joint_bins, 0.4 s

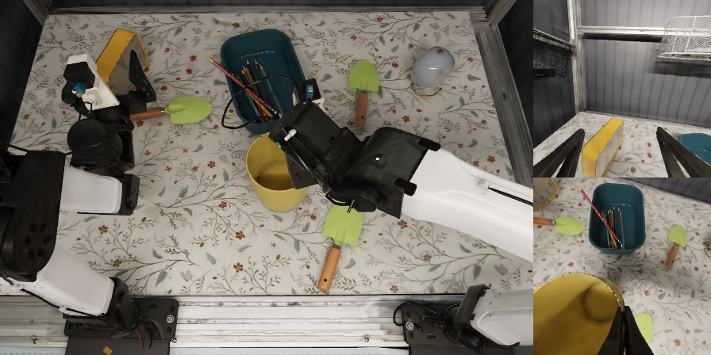R joints 56 90 73 -43 26 33, 271 -25 173, 59 14 -79, 28 -96 4, 6. L joints -1 100 24 87 -12 -2, 420 332 202, 97 19 18, 17 -98 8, 93. Camera 0 37 726, 37 1 -93, 2 -100 -1

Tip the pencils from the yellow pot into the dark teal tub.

127 128 118 141 126 128 0 128 128 128 128 128 128 255
